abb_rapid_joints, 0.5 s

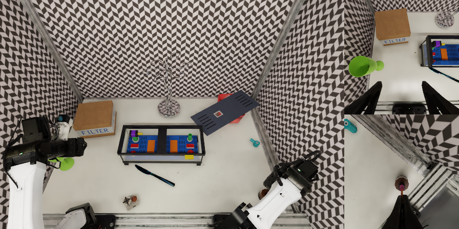R joints -56 50 41 -61 -3 -6, 110 -454 125, 22 -26 -94, -76 -64 0, 4. L joints 17 57 70 -69 10 14, 236 348 266, 58 0 -82, 0 -100 0, 77. Camera -119 -37 889, 63 0 -78, 0 -100 -1
T_ROB_R: MoveAbsJ [-55.8,50.3,41.1,-60.9,-2.6,-5.7], vmax, fine, tool0;
T_ROB_R: g_MoveTo 4.0;
T_ROB_L: MoveAbsJ [17.3,56.8,70.3,-68.8,10.0,14.5], vmax, fine, tool0;
T_ROB_L: g_MoveTo 76.6;

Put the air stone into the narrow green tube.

T_ROB_R: MoveAbsJ [-37.5,49.6,53.5,-74.8,-2.0,-5.0], vmax, fine, tool0;
T_ROB_R: g_MoveTo 0.0;
T_ROB_L: g_MoveTo 75.6;
